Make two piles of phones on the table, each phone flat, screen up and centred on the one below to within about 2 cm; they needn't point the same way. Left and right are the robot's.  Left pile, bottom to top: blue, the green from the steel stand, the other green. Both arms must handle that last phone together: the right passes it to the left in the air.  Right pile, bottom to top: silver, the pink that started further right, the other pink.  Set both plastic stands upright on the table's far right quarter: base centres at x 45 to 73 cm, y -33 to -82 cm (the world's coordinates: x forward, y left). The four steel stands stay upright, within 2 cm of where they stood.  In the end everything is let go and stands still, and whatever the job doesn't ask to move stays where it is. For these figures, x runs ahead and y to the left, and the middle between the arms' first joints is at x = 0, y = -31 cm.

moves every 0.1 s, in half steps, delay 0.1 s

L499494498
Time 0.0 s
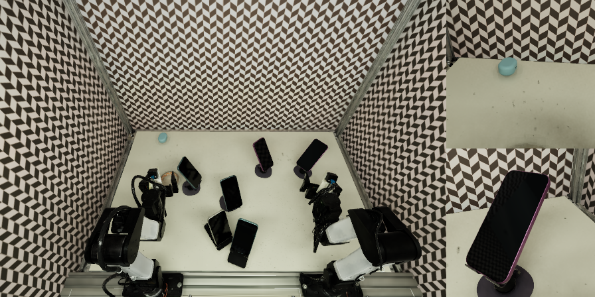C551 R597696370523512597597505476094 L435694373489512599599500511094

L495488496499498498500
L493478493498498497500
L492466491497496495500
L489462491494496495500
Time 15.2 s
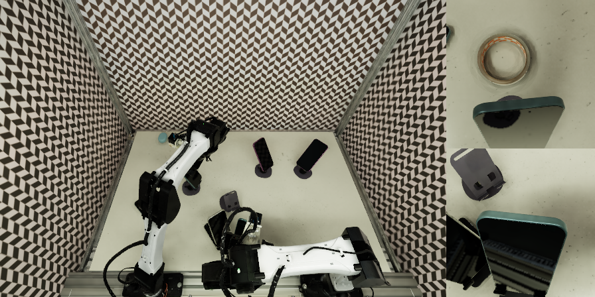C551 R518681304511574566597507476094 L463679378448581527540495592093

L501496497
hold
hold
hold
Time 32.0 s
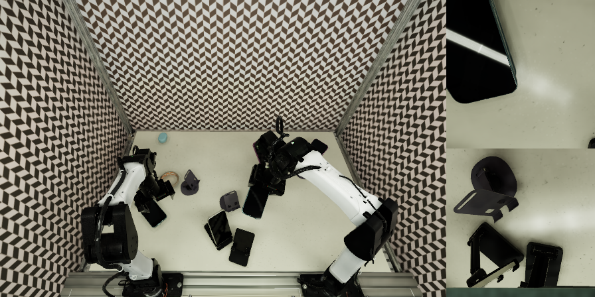C551 R531677345474596506592527471071 L440701342511599497587492549093

L577434481545520515500
L576434479546518514500
L575436478546518514500
L571436476546516514500
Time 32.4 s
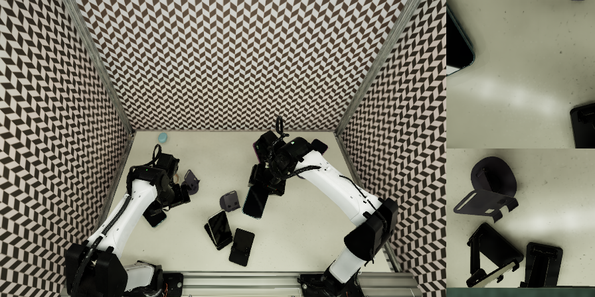C551 R531677345474596506592527471071 L455691336505599516595490530093

L569438477548514513500
L566438479548512513500
L564438480548512510500
L564434483552512508500
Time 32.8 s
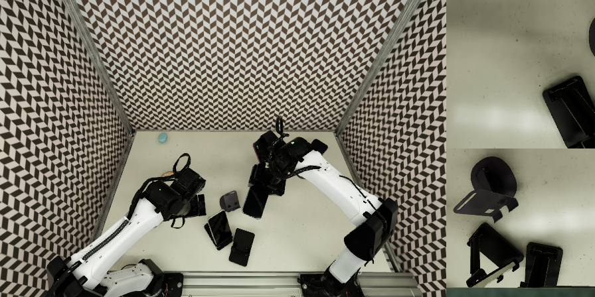C551 R531677345474596506592527471071 L469683328503594535599493510093

L566428486555510506500
L570420488557510502500
L571424490559510501500
L572432492557510502500
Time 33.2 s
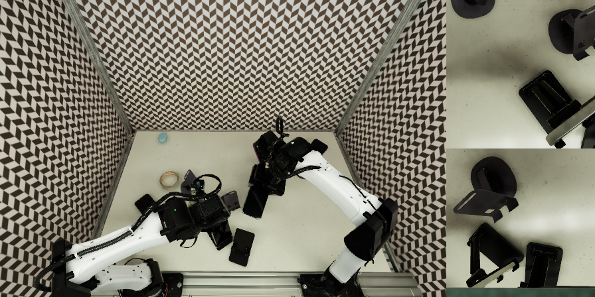C551 R531677345474596506592527471071 L482676321504585553600500492093

L575442492557512502500
L579444494556512500500
L584452495558514499500
L593456494558514499500
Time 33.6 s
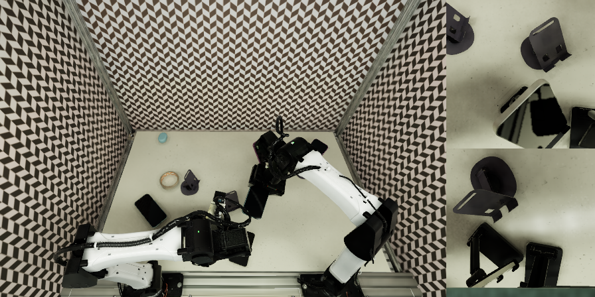C551 R531677345474596506592527471071 L494673315507571570597511479093

L603470497558514499500
L609480500557516497500
L603490505553514495500
L597494506548512496500
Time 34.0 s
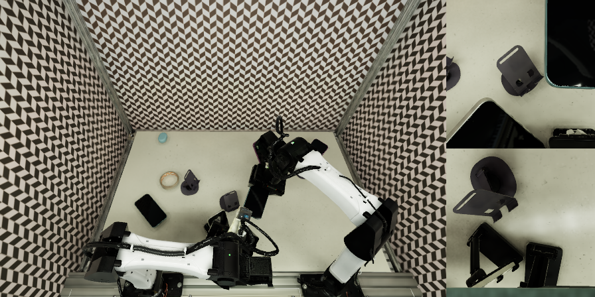C551 R531677345474596506592527471071 L509675313511555583593524472093

L573496508541508496500
L554496509532506497500
L532484507524504493500
L519478506519502492500
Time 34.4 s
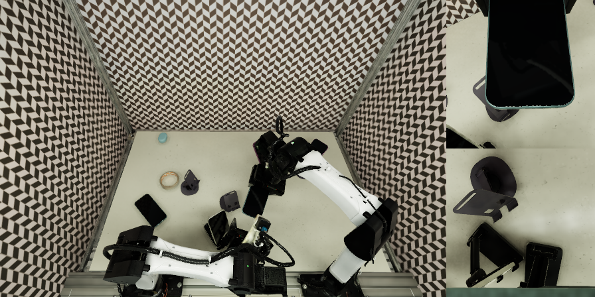C551 R531677345474596506592527471071 L519678313515543589591531470093

L511478505514500493500
L506480505513500494500
L505482504511500495500
L504484502511500495500
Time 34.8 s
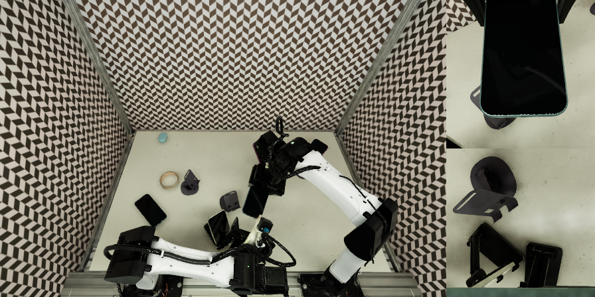C551 R531677345474596506592527471071 L521678313516540590591530471093

L502484503508498494500
L501488502505498497500
L498492501
L500496500
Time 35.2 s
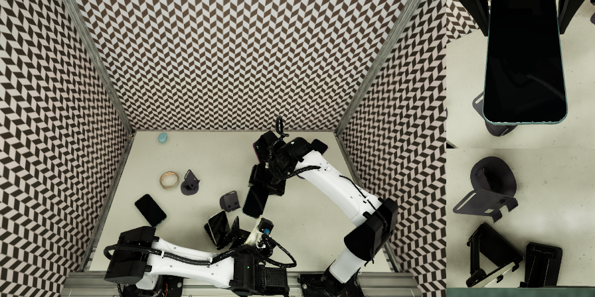C551 R531677345474596506592527471071 L521676314516536592591530472093

hold
hold
hold
L504502509
